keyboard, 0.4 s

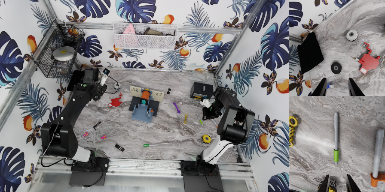R 414 869 423, -12 99 -8, 97 13 21, 27. L -252 722 565, -2 73 69, 83 39 -39, 34. Camera 936, 2 83 56, 100 -2 0

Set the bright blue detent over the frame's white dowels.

L> a31 f29 s36 q3 j2 x1
